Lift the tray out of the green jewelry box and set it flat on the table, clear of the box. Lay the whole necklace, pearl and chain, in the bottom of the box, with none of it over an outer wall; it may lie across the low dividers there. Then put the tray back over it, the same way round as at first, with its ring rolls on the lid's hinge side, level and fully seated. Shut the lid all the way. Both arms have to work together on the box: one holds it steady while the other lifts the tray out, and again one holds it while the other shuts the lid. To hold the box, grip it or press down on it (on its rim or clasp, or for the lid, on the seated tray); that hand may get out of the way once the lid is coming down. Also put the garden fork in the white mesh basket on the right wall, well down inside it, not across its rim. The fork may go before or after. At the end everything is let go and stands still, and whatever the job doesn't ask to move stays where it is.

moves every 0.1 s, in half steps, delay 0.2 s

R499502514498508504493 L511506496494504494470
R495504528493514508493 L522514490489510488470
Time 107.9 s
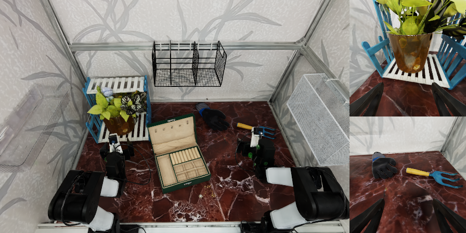C550 R588699379502543590600502496094 L428689373476518595597506524093

R492508567483534519489 L551528476473520474463
R491512597476552527492 L579540464459530461478
R493520617469568534489 L596548443442532450479
R499534611462578538493 L598552430427528445490
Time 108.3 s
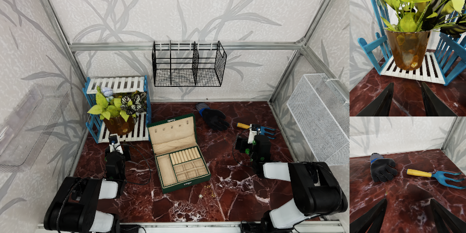C550 R585698389507547588599508488081 L433689370484526595598499517043

R506548598456584539489 L593544410414520443486
R509554587451586540492 L587544390405514444490
R516558556456590532487 L581546373397508446485
R523558524460592523490 L578544363394506448490
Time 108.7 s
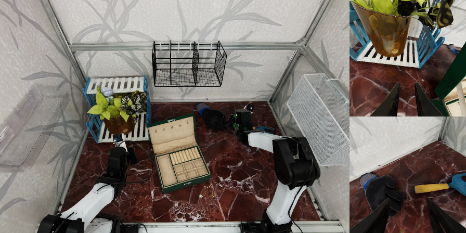C550 R581698414523561575585524454067 L448688363507551585597476506025

R536556479467596507486 L577538357395504450488
R544548456473600497491 L576524355399504449492
R550538442477600488491 L576516359402504450489
R553528440480598481495 L576506364405504451494
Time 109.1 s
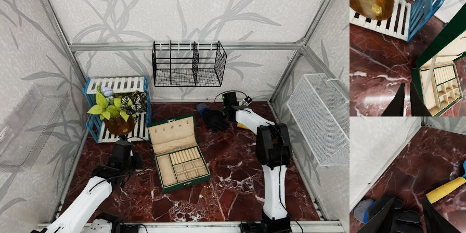C550 R582702424542573554555527421050 L460691347527579555589457516006

R549522437481580479500 L563500388422502460500
R545520430479562480500 L549494409439502466500
R536516426477540481500 L530492439460500479500
R529510435478524482500 L519490461476500486500
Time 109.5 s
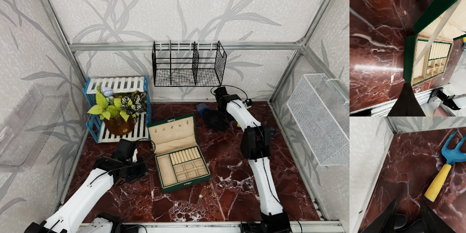C550 R586705425560573533520526406046 L469692332545586523580449533000

R523508443478514482500 L512488477486500492500
R518504462485508486500 L508488486490500494500
R515504473488504486500 L507488489493500495500
R512508477489504488500 L507488492494500497500
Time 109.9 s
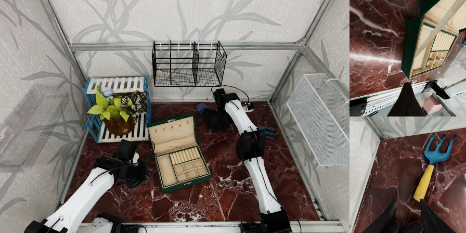C550 R588705419564573524511522403046 L471693329549586517577449537000

R510510481490502490500 L505490493
R505506485492500493500 L503496494
R502500492495500496500 L500500496
R501496497
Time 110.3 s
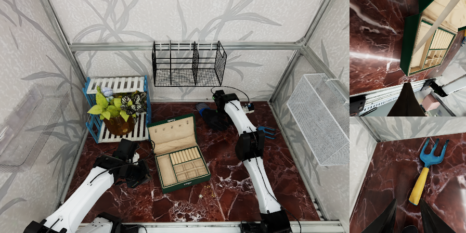C550 R590706417568571520511517402046 L472691328550585515577448538000

hold
hold
hold
hold
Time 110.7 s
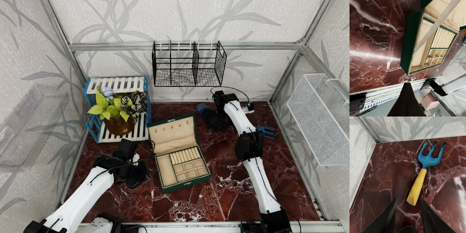C550 R590705416569570519511516402046 L472691327550585514577449539000

hold
hold
hold
hold
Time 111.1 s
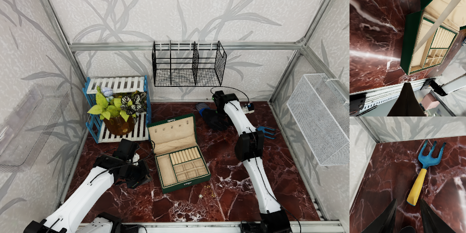C550 R590706416569570519511516402046 L472691327550585514577449539000

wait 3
R501510497
R504518495
R508538493500502500500
R512532498506504503500
R511504519519504505500
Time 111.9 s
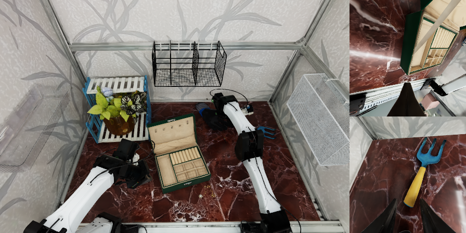C550 R591714413570570513511507401046 L472691327550585514577449539000

R510492526523504508500
R507494524520504507500
R508498518516502507500
R506498515512502509500
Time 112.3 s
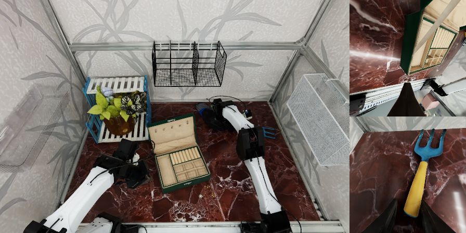C550 R591717413571569515512510401046 L472691327550585514577449539000

R506500510509502508500
R506500510508504509500
R504500507506502510500
R504500507506502510460
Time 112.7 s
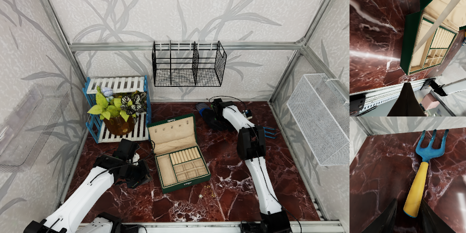C550 R592717414572567517512513402046 L472691327550585514577449539000

R504500507506502510460
R503498505505502509471
R499498503502502508476
R497498499500500504476
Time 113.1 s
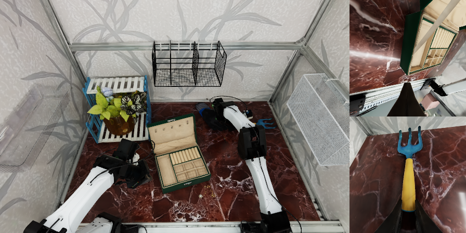C550 R592717415570569518511515402024 L472691327550585514577449539000

R495498499500500504476
R496486498
R496472498
R495444496496496500490
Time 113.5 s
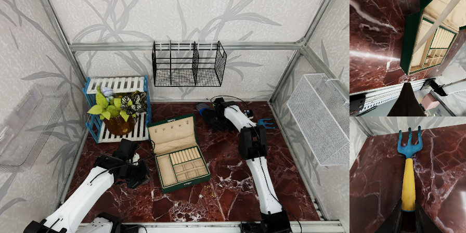C550 R593717415570569519510516402024 L472691327550585514577449539000

R493416492494492497490
R487408482482476485490
R487406469470458469490
R484410456461440456490
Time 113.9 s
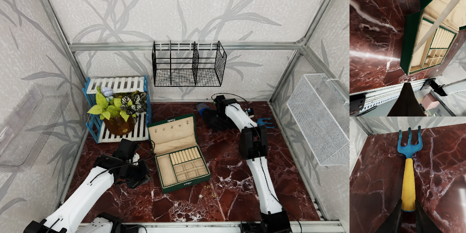C550 R592714415567572518511515402024 L472691327550585514577449539000

R474414459460426447490
R484400463464422445490
R499382466470426443490
R526348457476434447490
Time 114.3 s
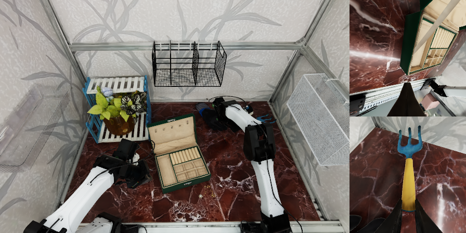C550 R588706403569569522543486411024 L472691327550585514577449539000

R542322448479440447490
R553306440480444449490
R556306433480446449490
R561316426477448448490
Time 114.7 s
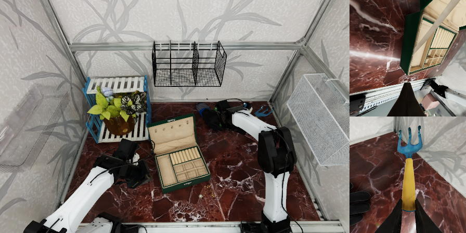C550 R590687392568563536567466434024 L472691327550585514577449539000

R563326420473450449490
R560330420471452450490
R559334418469452451490
R556344413466452453490
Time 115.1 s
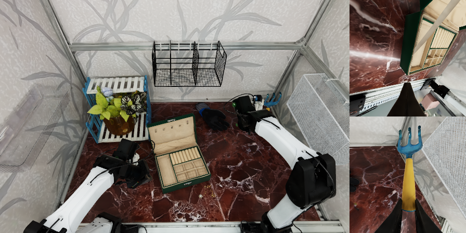C550 R599660378566556550575449458024 L472691327550585514577449539000

R553350407461450453490
R550350411461450456490
R548342415463450459490
R557354430467458463490
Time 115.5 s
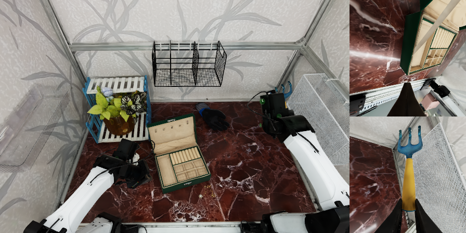C550 R608637363563553558571432485024 L472691327550585514577449539000

R564370447472464468490
R572398473476472474490
R573412495480476481490
R554438513485480486490
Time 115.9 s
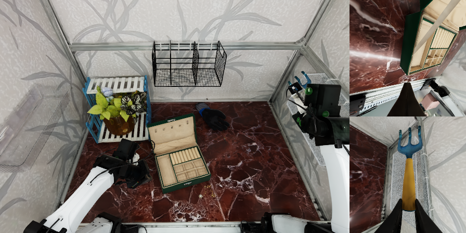C550 R620614351560551562563422502024 L472691327550585514577449539000

R536456519490482490490
R512476514493484492490
R503478510499490494490
R501478506503496494490
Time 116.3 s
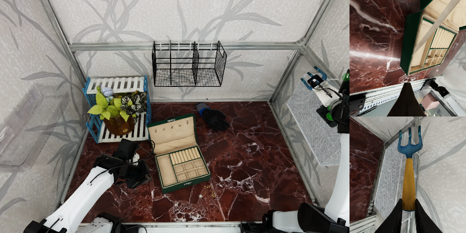C550 R628608352557554562560421513024 L472691327550585514577449539000

R504476507505500493490
R508474509507502492490
R508472509509502492490
R508474509508502493490
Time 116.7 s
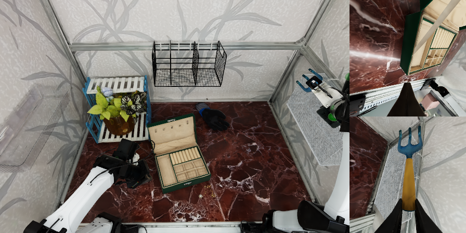C550 R627608352555555562560422517024 L472691327550585514577449539000

R507480508506502494490
R506484506506502494490
R505492501
R504498500
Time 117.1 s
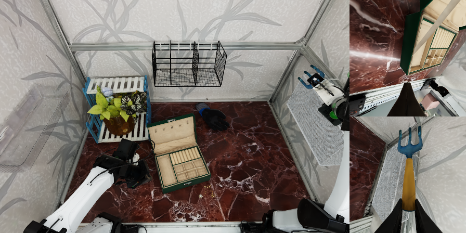C550 R628606353557552564558420514024 L472691327550585514577449539000

hold
R499504498
R498502497
R500500496
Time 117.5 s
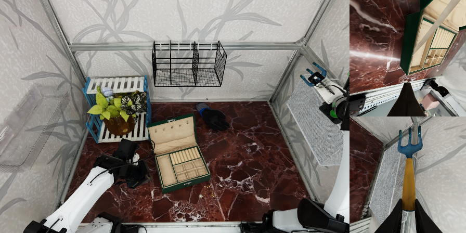C550 R628605354558551564557419513024 L472691327550585514577449539000

R498500497
hold
hold
hold
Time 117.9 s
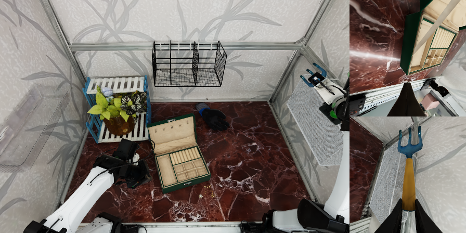C550 R628605353558551564557419513024 L472691327550585514577449539000

hold
R513500495497498499490
R528496489496498498490
R564490475491492492490
R590482464487486485490
R598478467486478483490
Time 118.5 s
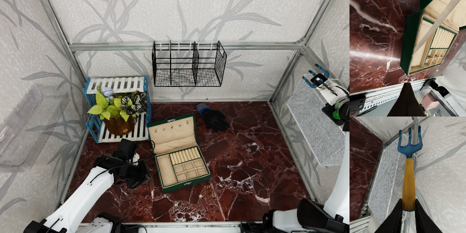C550 R633605350560552562556418514024 L472691327550585514577449539000

R587480478483470482490
R551500501478466485490
R523520512472466491490
R500548516457466490490
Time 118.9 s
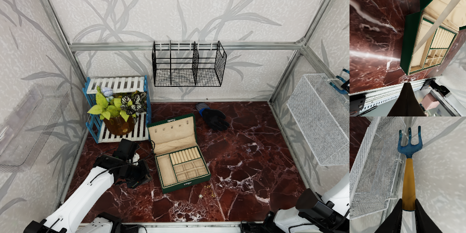C550 R652601341565549558548414520024 L472691327550585514577449539000

R497564511447468489490
R500578504436472486490
R504590502427476484490
R503590501424480484490
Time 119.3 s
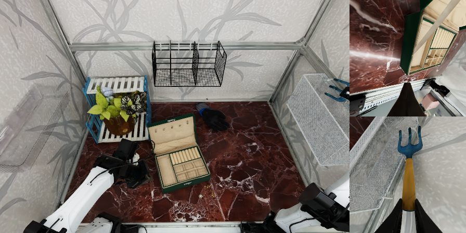C550 R653606343560556556537418543024 L472691327550585514577449539000

R502586496422484485490
R501574490428490486490
R499564487433494488490
R500554484444496491490
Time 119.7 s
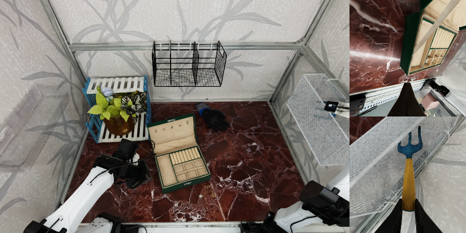C550 R652617345561567542524434571024 L472691327550585514577449539000

R499546482453500495490
R500538484464500498490
R499534487470500501490
R498528489479500503516
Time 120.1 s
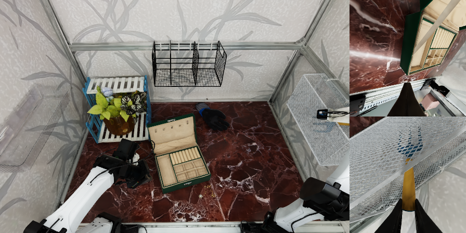C550 R652621344565570529519448583024 L472691327550585514577449539000

R498526492482500505516
R497526495485500506514
R498526497485500506500
R495526496485498506500
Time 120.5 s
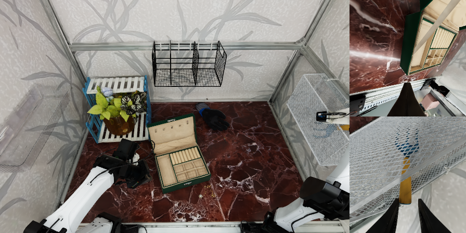C550 R652621343566570526519450585039 L472691327550585514577449539000

R496522498488498507500
R495514496493498504500
R497506495
hold
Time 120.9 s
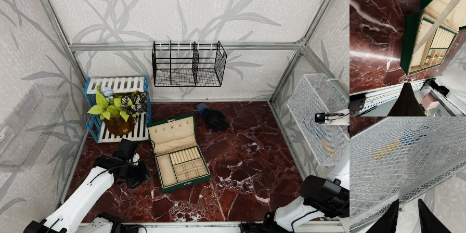C550 R652625343564573523520455587039 L472691327550585514577449539000

hold
hold
hold
hold
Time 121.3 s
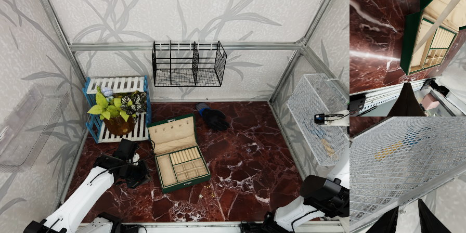C550 R652625343564574522520456588039 L472691327550585514577449539000

R499496498
R499494498
R500494500
R501496502
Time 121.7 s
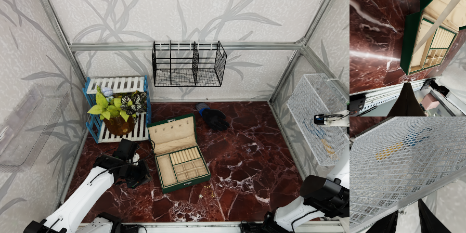C550 R652625343564574522520457588039 L472691327550585514577449539000

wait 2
R494488501502500496500
R490478499503500494500
R467456491507502484500
R447438480510502473500
R414446478518504467500
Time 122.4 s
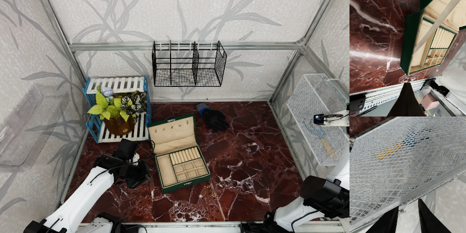C550 R650624343565572524518456588039 L472691327550585514577449539000

R397464476522508466500
R395504519531512489500
R408528560539516508500
R412558596540520530500
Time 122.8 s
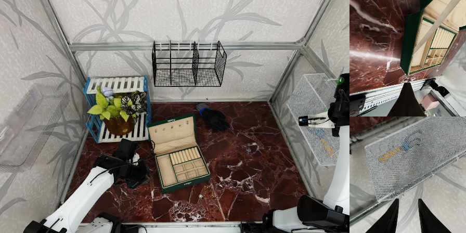C550 R630617341571560536504446584039 L472691327550585514577449539000

R405578612539518544500
R392580606538518554500
R377582596537518560500
R361584584531518563495
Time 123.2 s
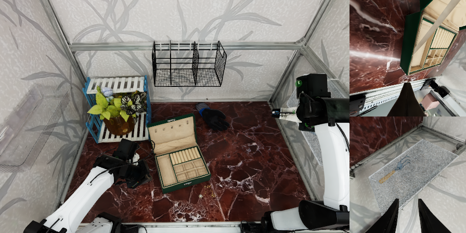C550 R614627356562565544516435574039 L472691327550585514577449539000

R355588576526520566495
R348594560519524565500
R345594547514526565500
R340596530507528565500
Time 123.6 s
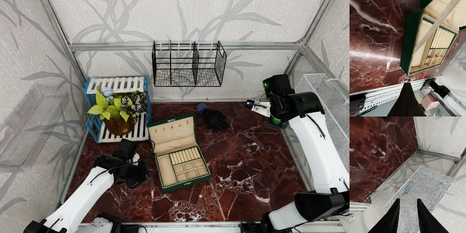C550 R592639368543575550538435566035 L472691327550585514577449539000

R338594519502532564500
R338596503495534560500 L507504500
R337598490492536558500 L514510501
R342600470485540555500 L531522505
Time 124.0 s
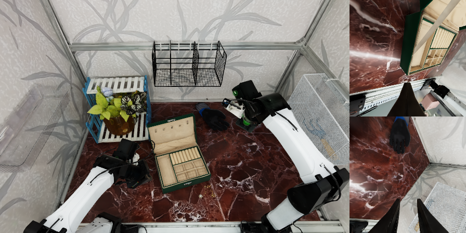C550 R566652371523584549560448561035 L472691327550585514577449539000

R344598458480542550500 L543534507500502500500
R349596446477544545495 L544544509
R352598435474546543495 L537550509
R363600417470548536500 L521544509
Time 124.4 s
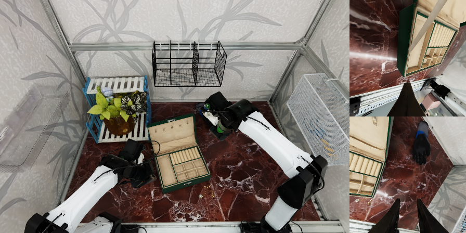C550 R541666364508591540577469555033 L478694328550585512578449536000

R370598406467550531500 L511540507
R386598409468548525500 L503532505
R397598416468546521500 L501526502
R427598450476540514500 L502520499
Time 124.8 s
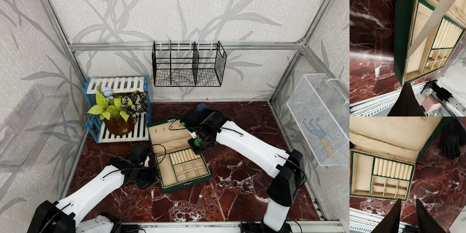C550 R519679350498597526589490545030 L481699329550585513577449537000

R450594480482532508500 L500516496
R475578501489522504500 L499516494
R487560510494514501500 L497516490
R495538507496510500500 L497518490
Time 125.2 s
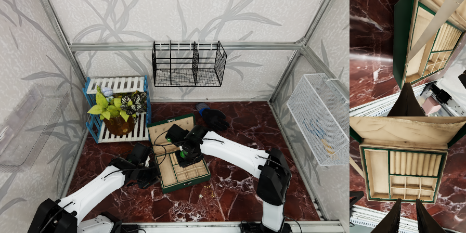C550 R509691344495599517594499533030 L481700330551585515577447537000

R500526507497508499500 L495514491
R504524502495508496500 L498506497
R507526500494506494500
R509524499494506494500
